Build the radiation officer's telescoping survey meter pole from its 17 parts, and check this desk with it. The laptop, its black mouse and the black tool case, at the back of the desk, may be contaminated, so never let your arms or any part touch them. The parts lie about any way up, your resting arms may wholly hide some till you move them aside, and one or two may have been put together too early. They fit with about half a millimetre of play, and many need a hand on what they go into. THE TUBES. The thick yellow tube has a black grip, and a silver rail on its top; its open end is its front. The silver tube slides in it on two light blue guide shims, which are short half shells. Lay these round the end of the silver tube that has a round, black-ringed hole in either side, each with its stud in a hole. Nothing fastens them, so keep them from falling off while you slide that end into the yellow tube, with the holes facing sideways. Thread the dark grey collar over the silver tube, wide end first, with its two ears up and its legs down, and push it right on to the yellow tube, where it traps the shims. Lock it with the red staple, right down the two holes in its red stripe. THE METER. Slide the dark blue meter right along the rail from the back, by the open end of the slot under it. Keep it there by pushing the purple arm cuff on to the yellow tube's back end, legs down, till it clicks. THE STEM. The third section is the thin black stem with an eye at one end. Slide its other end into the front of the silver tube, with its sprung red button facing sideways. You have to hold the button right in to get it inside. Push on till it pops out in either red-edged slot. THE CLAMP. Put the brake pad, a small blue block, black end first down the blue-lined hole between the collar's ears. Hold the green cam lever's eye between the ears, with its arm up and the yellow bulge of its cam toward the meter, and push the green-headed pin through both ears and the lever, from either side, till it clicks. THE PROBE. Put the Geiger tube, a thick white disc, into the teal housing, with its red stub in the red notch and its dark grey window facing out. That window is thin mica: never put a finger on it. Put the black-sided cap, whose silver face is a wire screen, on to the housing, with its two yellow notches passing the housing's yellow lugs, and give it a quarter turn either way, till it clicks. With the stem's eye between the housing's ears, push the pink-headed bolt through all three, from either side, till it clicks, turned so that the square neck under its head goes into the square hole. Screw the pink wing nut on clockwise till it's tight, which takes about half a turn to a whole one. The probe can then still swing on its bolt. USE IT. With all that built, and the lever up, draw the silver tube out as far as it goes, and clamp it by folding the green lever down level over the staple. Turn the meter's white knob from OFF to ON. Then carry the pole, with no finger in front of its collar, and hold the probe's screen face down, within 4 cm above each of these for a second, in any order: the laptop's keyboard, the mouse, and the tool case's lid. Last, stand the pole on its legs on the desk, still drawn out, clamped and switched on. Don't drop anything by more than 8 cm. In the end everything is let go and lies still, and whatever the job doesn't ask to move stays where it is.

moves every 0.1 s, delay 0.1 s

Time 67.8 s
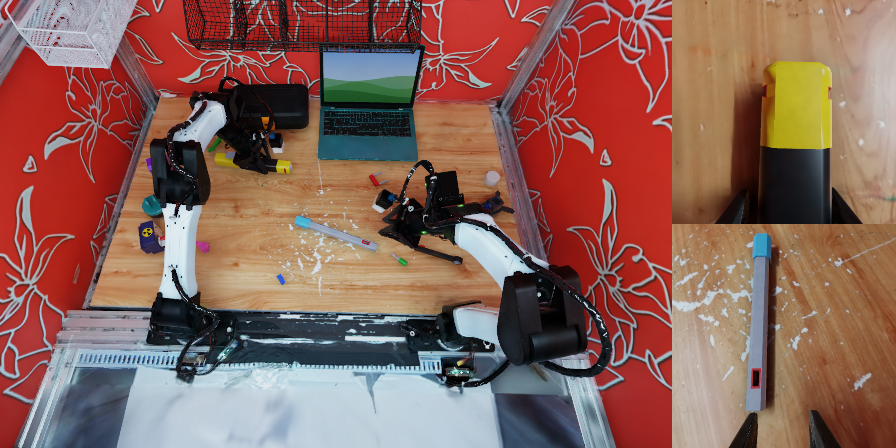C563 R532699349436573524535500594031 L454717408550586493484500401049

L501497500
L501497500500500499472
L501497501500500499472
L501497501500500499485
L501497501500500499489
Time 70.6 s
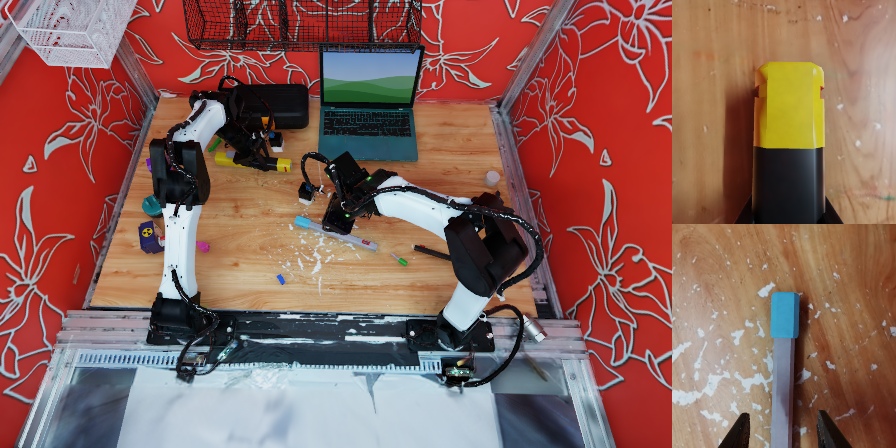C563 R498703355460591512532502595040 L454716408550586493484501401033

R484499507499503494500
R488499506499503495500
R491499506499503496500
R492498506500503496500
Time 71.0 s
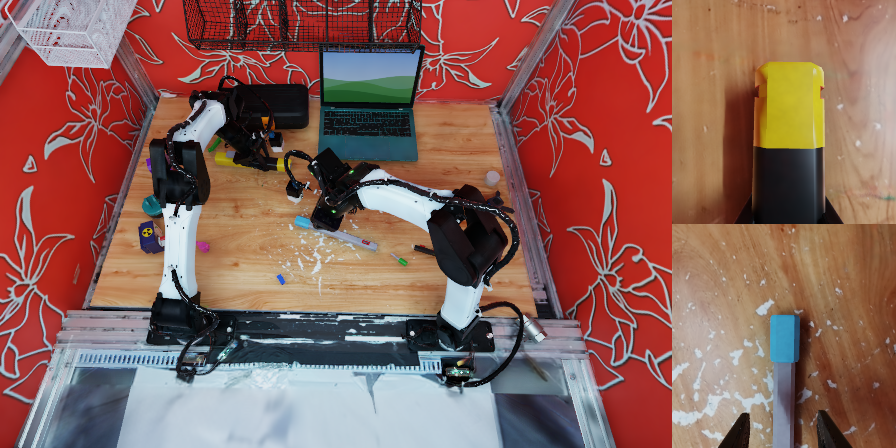C563 R493703357465593511533502594040 L454716408550586493484501401033

R492498505500502496500
R491498505500502497500
R490498506500502497500
R494498506
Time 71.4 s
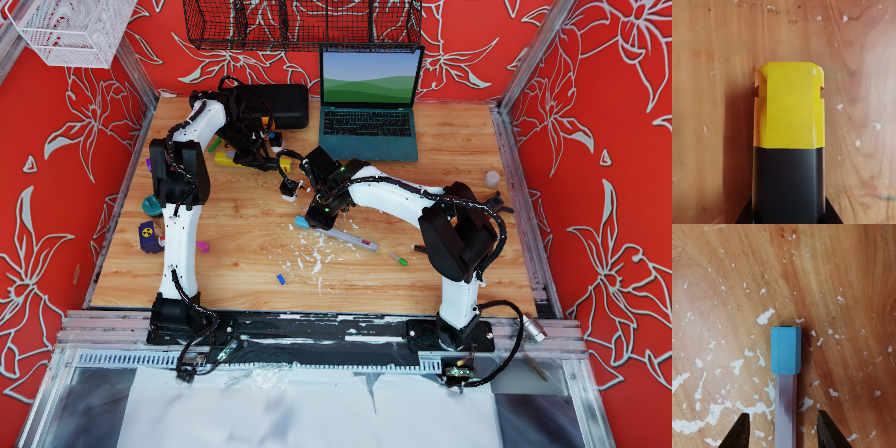C563 R491703357468594510534502594040 L454716408550586493484501401033

R496498505
R499498504
R498497504
R498497504
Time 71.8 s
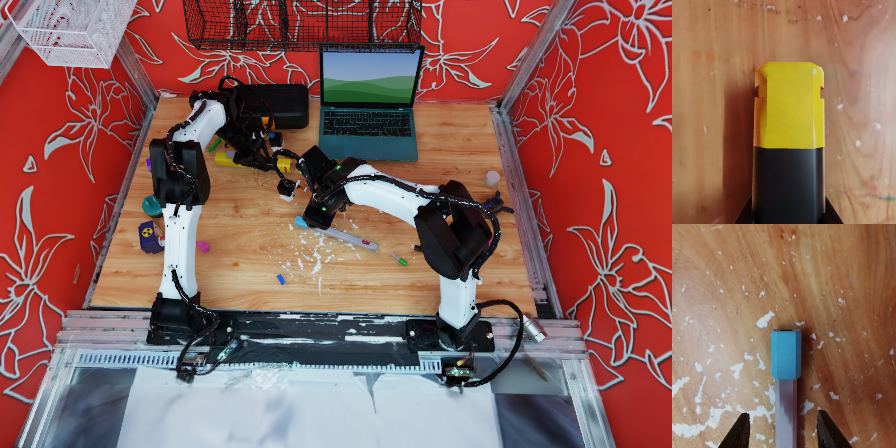C563 R490704358469595509535502594040 L454716408550586493484501401033

R497497505
R498497504
R498498503
hold
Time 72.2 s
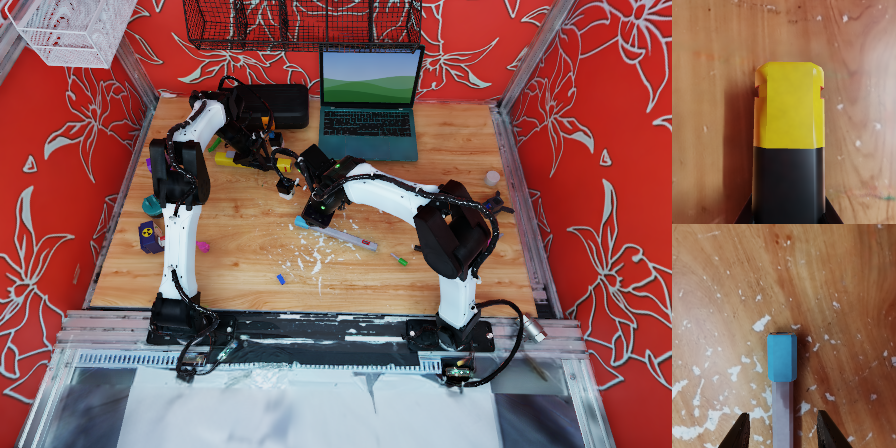C563 R489703359469595510535501593041 L454716408550586493484501401033

hold
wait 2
R498511500
R496520500
R495525501
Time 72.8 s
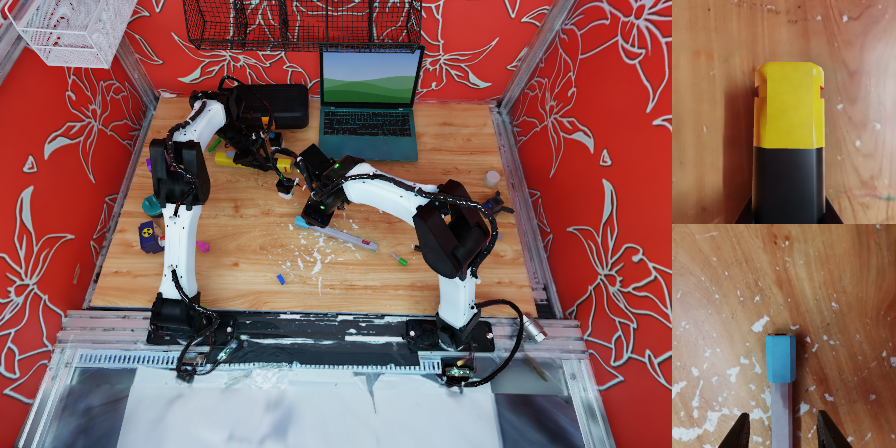C563 R489704359470595510536501593041 L454717408550586492484500401033

R497524500
R498521500
R498517501
R498515501
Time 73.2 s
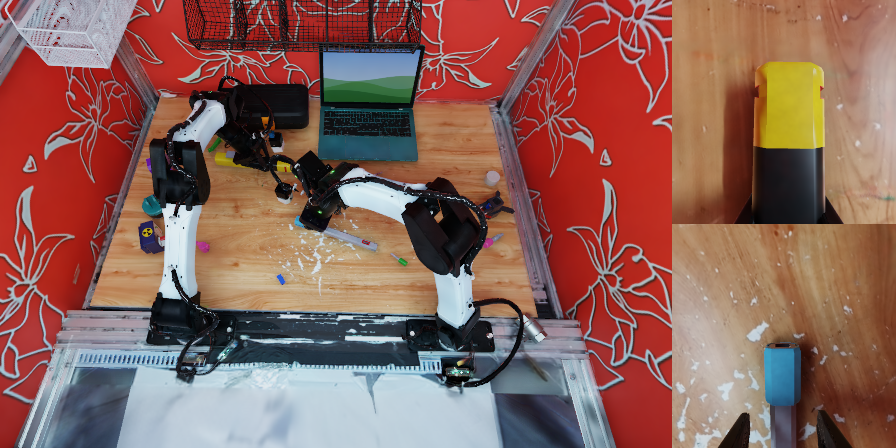C563 R488710359470595510536501593041 L454717408550586492484500401033

R499515500
R499514499
R500515499
R500515499
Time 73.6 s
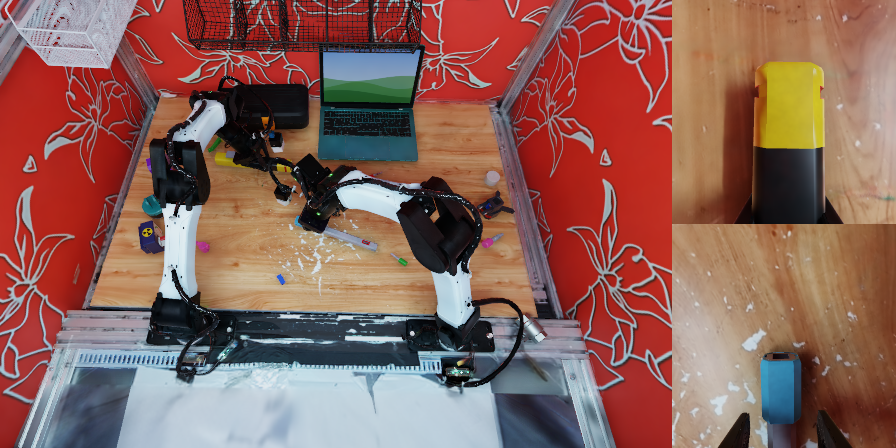C563 R487712360470595511536501593041 L454717408550586492484500401033

R501515499
R501511498
R502508498
R502506498
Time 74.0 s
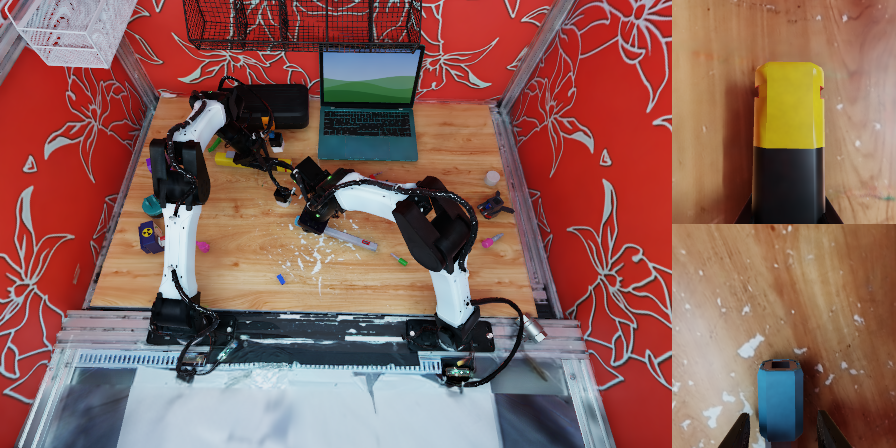C563 R486715360470595511536501593041 L454717408550586492484500401033

R503506498
R503506498
R503505498
R501503499
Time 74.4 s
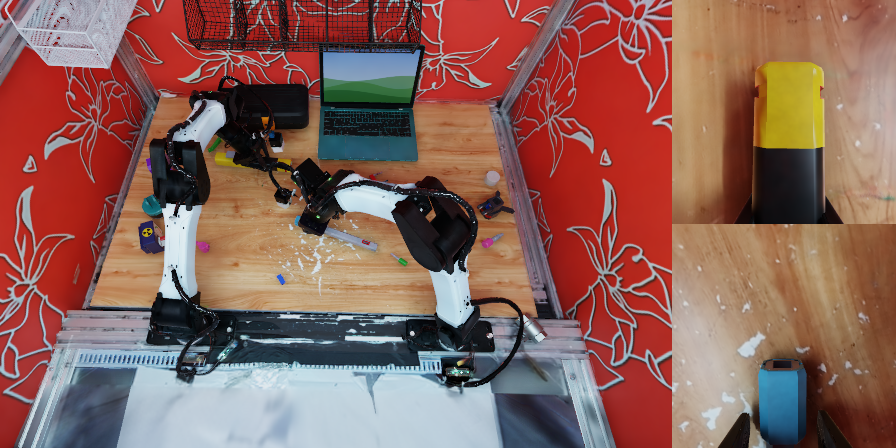C563 R486716359470595510536501593041 L454717408550586492484500401033

hold
hold
hold
R500500500500500500479
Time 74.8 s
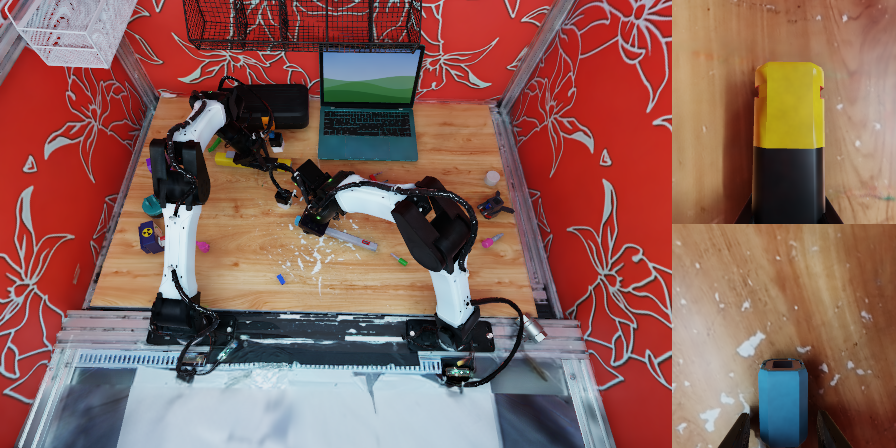C563 R487716359470595511536501593041 L454717408550586492484500401033

R501500500500500500479
R500500500500500500488
R501500500500500500495
R500500500500500500495
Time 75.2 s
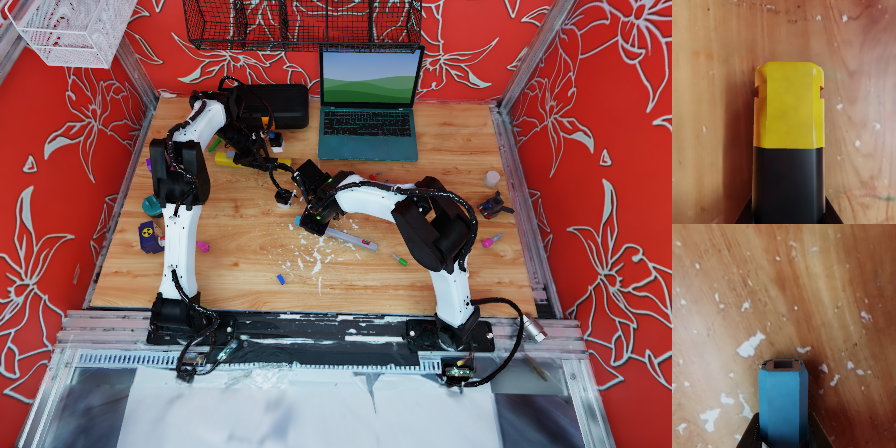C563 R487716359470595511536501593024 L454717408550586492484500401033

R500500500500500500495
R500500500500500500505
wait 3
R500491500
R501483500
R501474499
R500466499
R512461506501505501500 L501488500501500500490
R522456513503509503500 L501476499
R527459515503511503500 L501470498502501500490
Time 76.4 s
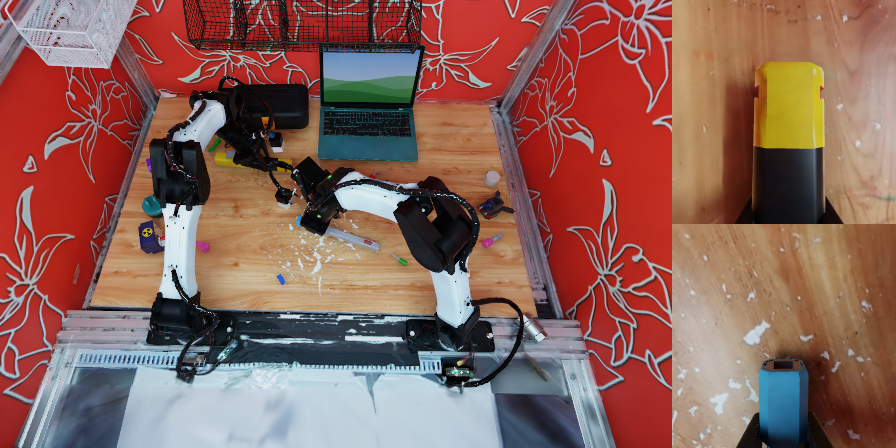C563 R488713358472596509537502593024 L454716408550586492484500401033

R535463518503514502500 L505462494508502498490
R540470517502515501500 L509458488514503497490
R536476512501513500500 L511459487516503496490
R537473513501513501500 L515459493522504494490
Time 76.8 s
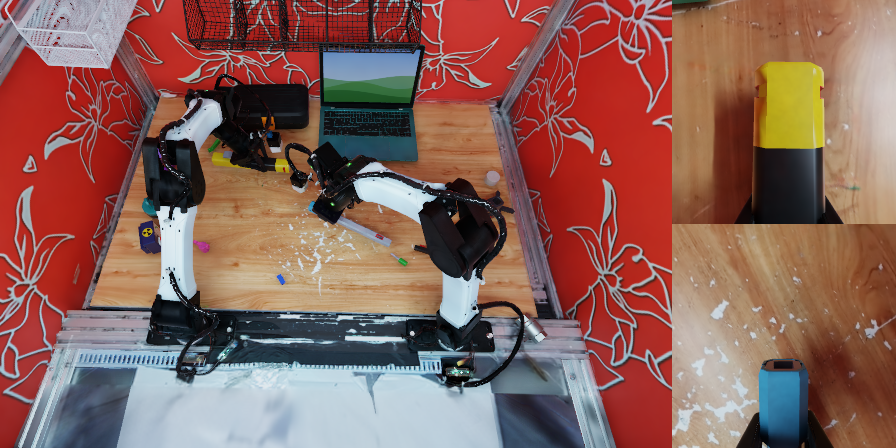C563 R498705363472595515548501587024 L454711403551586494484502401033

R537470514502514501500 L519465498525505493490
R535471512502513501500 L517474498522505493490
R537471513502513501500 L518476499523505493490
R538471513501514501500 L518475501526505492490
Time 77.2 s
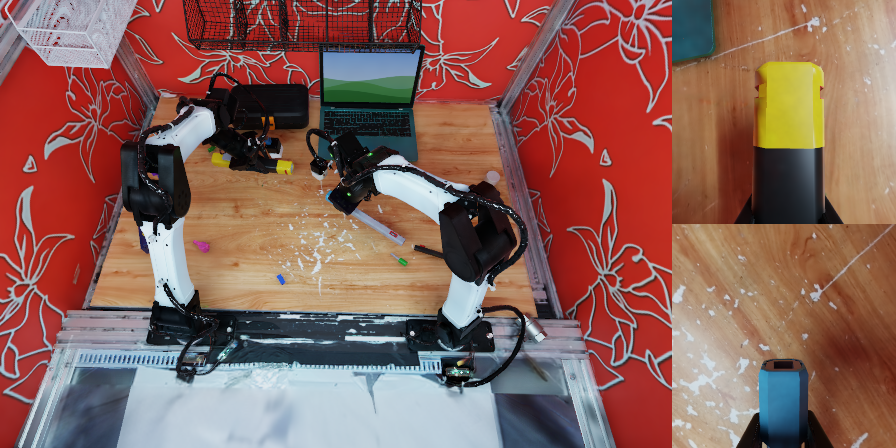C563 R508699367474595519560501580024 L458703397555583505482518403033

R536474511501512501500 L517476500524505493490
R521480502496504503500 L519473499527506492490
R504484493491496506500 L522472499531506491490
R491487486487490508500 L523474494533506491490
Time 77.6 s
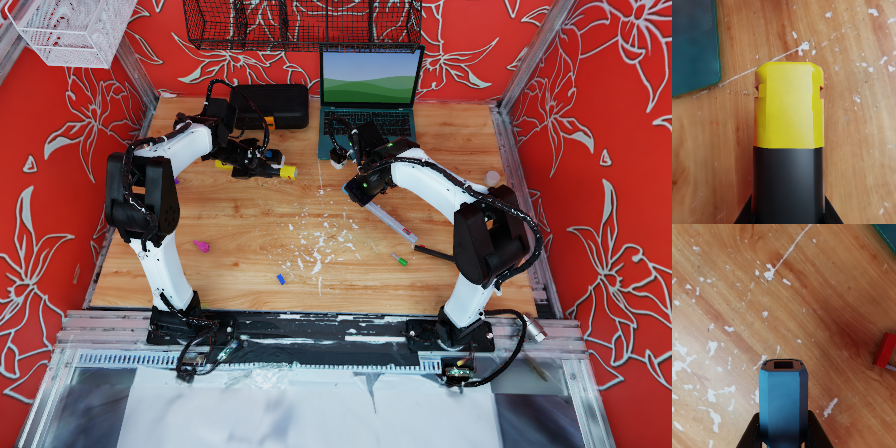C563 R518696369476595519568503573024 L462701392560578516480535408033

R485488486485486510500 L524473494534507490490
R485493484483485510500 L525473499536506489490
R487495481481484509500 L525473500537506489490
R487494479481484510500 L525476499537505489490
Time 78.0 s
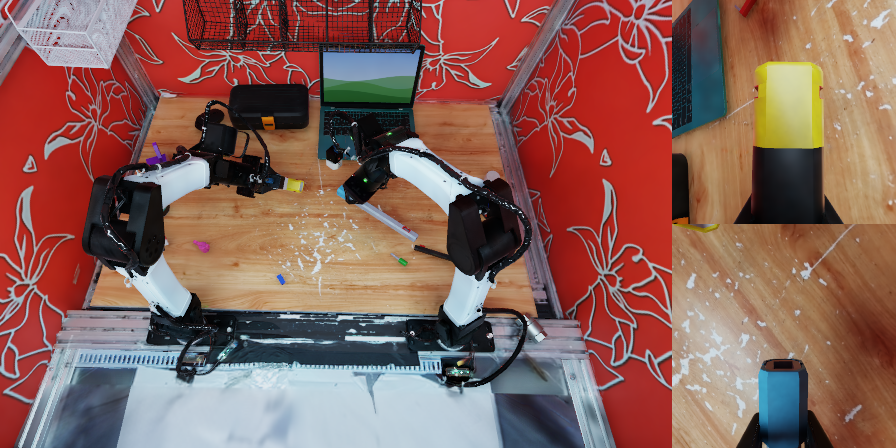C563 R514695366467595503559518578024 L467700383567568529477556420033

R487492479481484510500 L525476500537505489490
R491491483486488509500 L519473507531503490490
R491491486488490508500 L517471510529503490490
R491490487489491507500 L515469511529502490490
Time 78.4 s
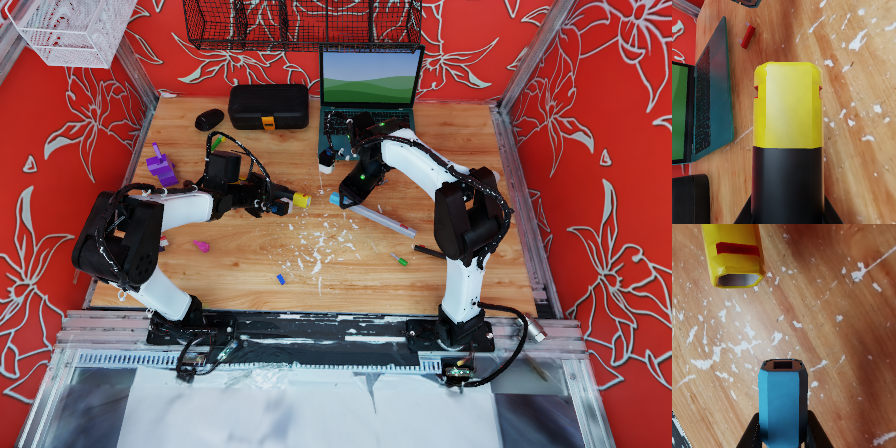C563 R510696362462591484548534581024 L472702376573557538478573435033

R489490491490492507500 L515473506527503491490
R490490492491493506500 L514475504524503492490
R491491492493495505500 L511472509520501493490
R491490494495496504500 L508473512516500494490
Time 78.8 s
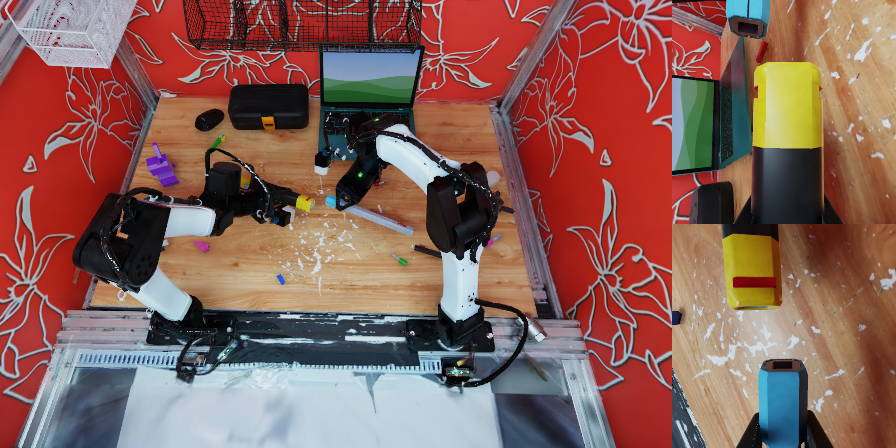C563 R507696362460588476541541581024 L475701375577546544480583447033

R490490496496497504500 L506477512512500495490
R489490498497498504500 L505481510510500496490
R488492498497498503500 L504484508508500497490
R491492496497498503500 L504485508508499497490
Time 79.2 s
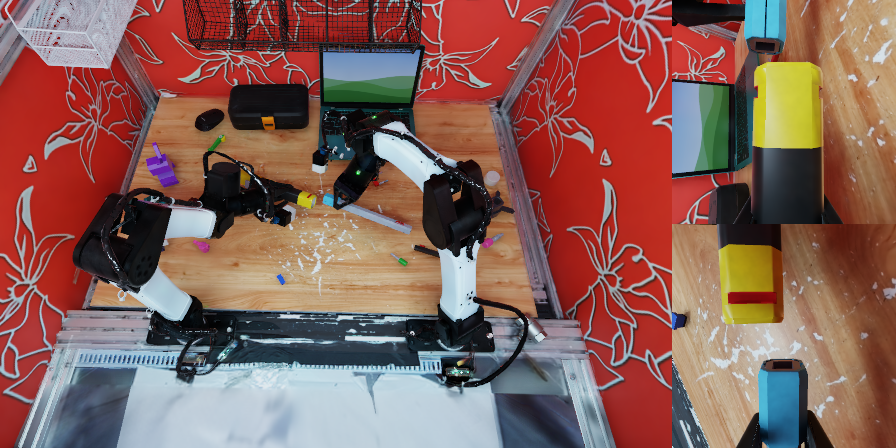C563 R505696362459587474540543581024 L476698376578542546482586453033

R493491496497499503500 L503487507507499498490
R496491495497499503500 L502490506505499498490
R496491495497499503500 L500494505503499499490
R496491495497499502500 L500497503
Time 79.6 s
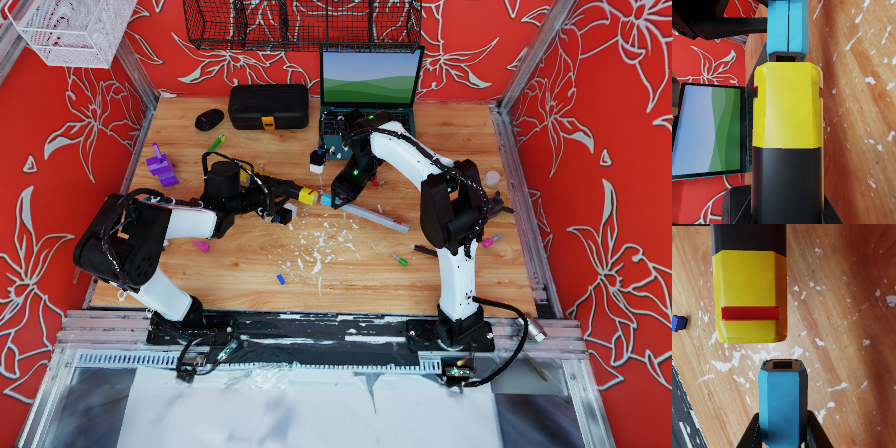C563 R504696363459587474539543581024 L477695377579537548484589457033

R496491495497499502500 L499499502
R497492496497499502500 L499500502
R498496496
R499499497
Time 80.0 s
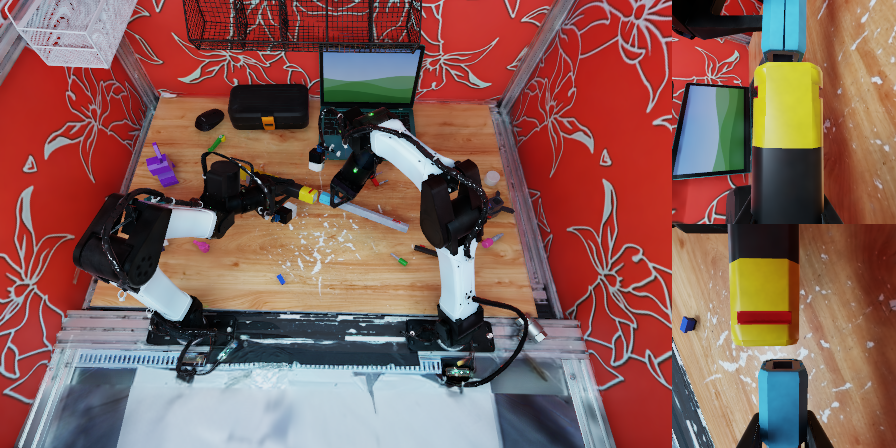C563 R503694362457586472538545581024 L477694377580536548485589458033

R500501498
hold
hold
hold
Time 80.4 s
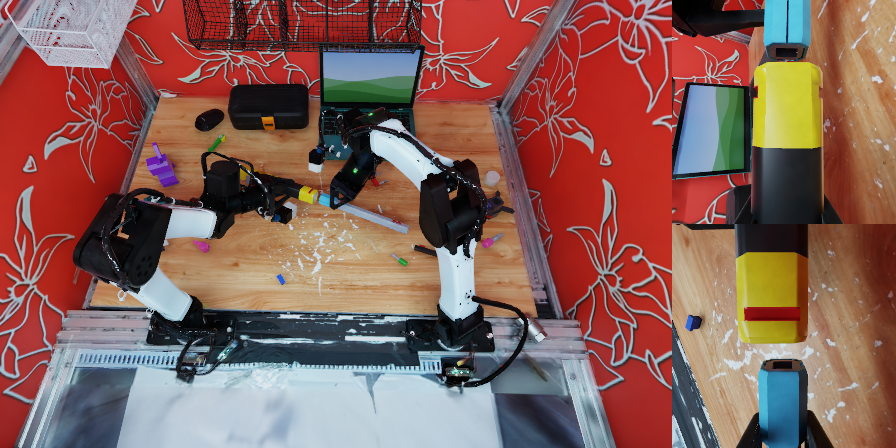C563 R503694361457585470538547580024 L477694378579536549485589458033

R497499500
R494498498499500498500
R494498498
R494499500
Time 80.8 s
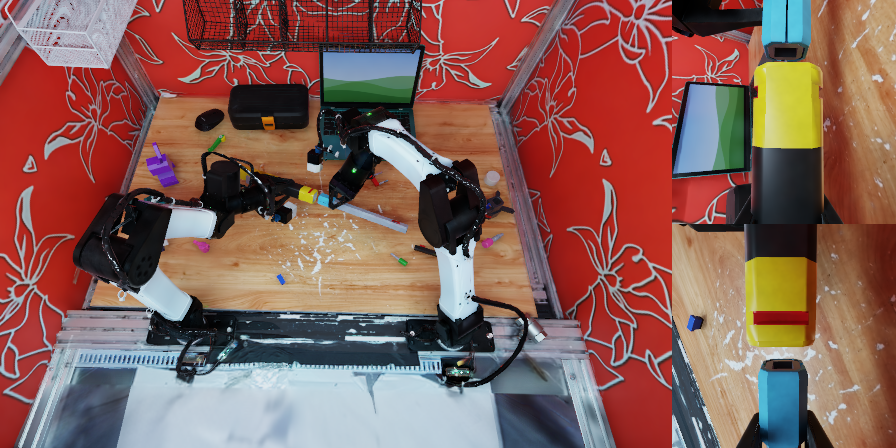C563 R502694361457585470537546581024 L477694378579537549485589458033

R496502501499502498500
R499502502499502498500
R500502502499502498500
R501501502499502498500
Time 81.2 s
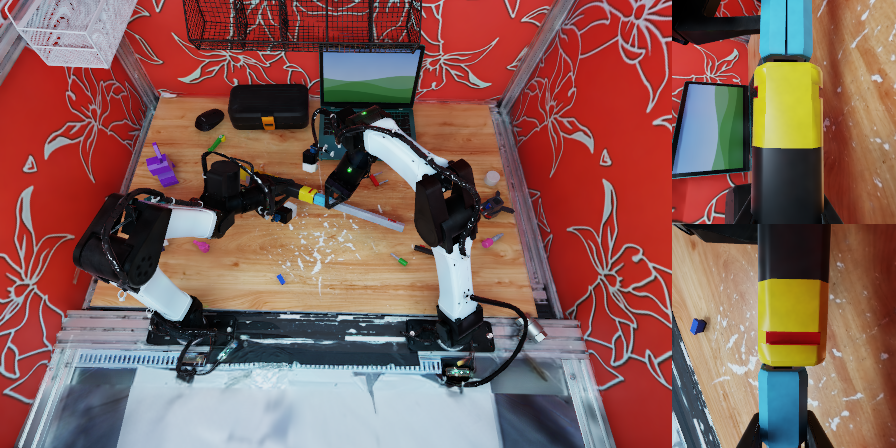C563 R500694361458585470536547581024 L477694378579537549485589458033

R501501501
R502501501
R502501500
R502501501
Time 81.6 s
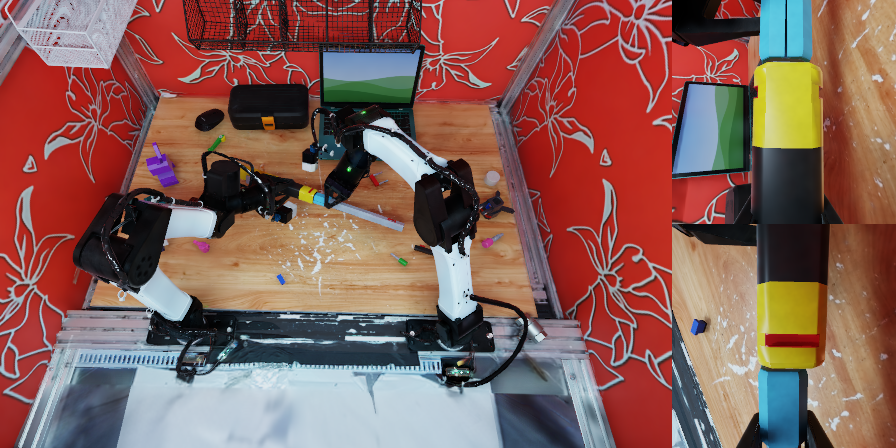C563 R500693361458585469536547580024 L477694378579537549485589458033

R502502501
R501501501
R501502501
R501501501
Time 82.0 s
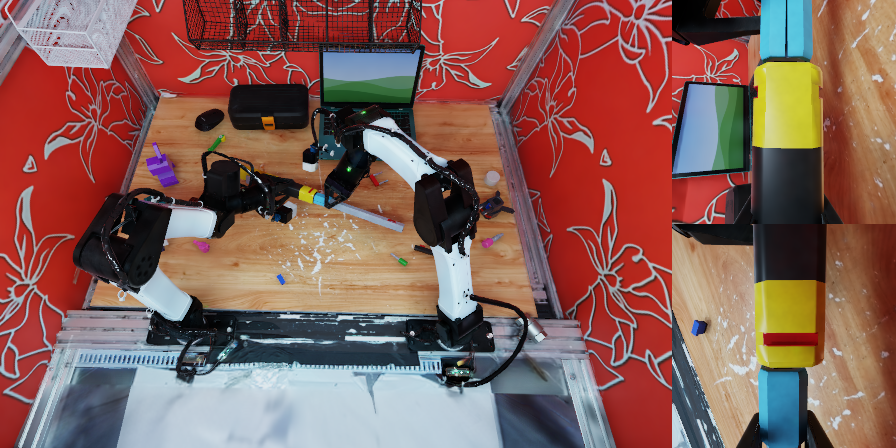C563 R500694361458585469538547580024 L477694378579537549485589458033

hold
hold
hold
hold
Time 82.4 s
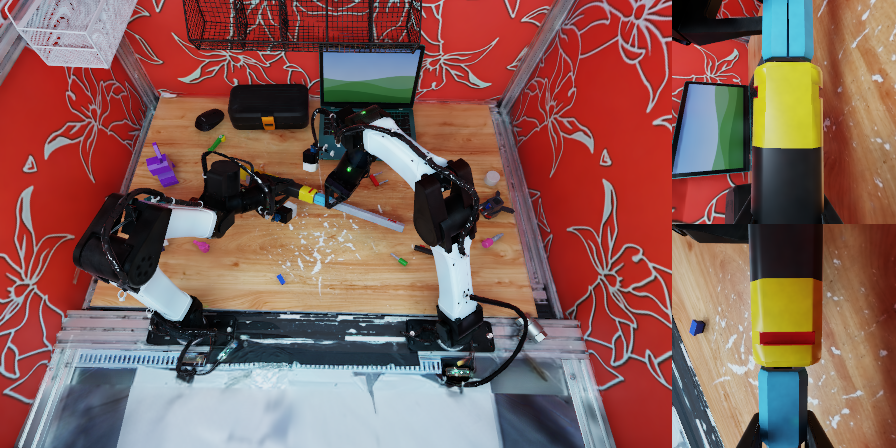C563 R500694361459586469538547580024 L477694378579537549485589458033

R502500500
R504500500
R502500500
R500500501
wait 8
R499500500
R498500501
R498501501
R498501501
